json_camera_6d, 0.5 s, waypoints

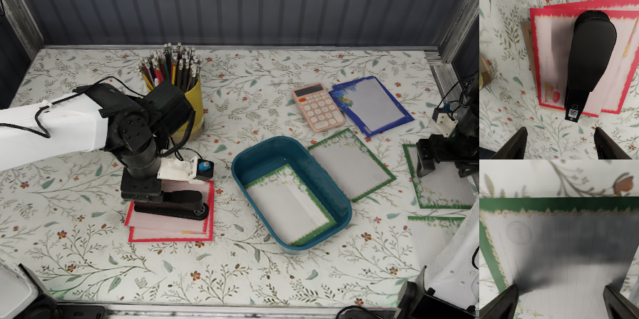R 437 27 816, 1 59 81, 100 1 -3, 85. L -166 39 715, -6 37 93, -5 93 -37, 65. Camera 704, -2 -58 -82
{"right": {"position": [0.437, 0.027, 0.816], "rotation": [0.027, -0.811, 0.585, 1.000, 0.014, -0.027], "gripper": 0.085}, "left": {"position": [-0.166, 0.039, 0.715], "rotation": [0.997, 0.070, 0.039, -0.051, 0.927, -0.370], "gripper": 0.065}}

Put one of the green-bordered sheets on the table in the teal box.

{"right": {"position": [0.427, 0.069, 0.801], "rotation": [0.026, -0.746, 0.665, 0.999, 0.034, -0.001], "gripper": 0.062}, "left": {"position": [-0.166, 0.039, 0.715], "rotation": [0.997, 0.071, 0.042, -0.051, 0.928, -0.370], "gripper": 0.066}}
